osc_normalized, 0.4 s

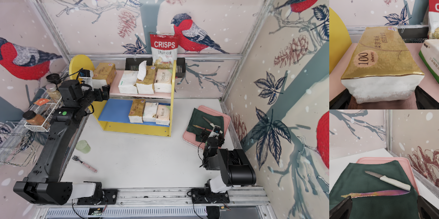R 343 -375 114, 89 -40 -21, -42 -91 -4, 94. L 425 272 437, 96 -11 -26, -12 -99 0, 92. Camera -112 -53 899, 64 -1 -77, -1 -100 0

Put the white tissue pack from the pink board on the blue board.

[0.000, 0.000, 0.000, 0.000, 0.000, 0.000, -1.00, -0.353, -0.016, 0.085, 0.007, -0.068, 0.217, -0.99]
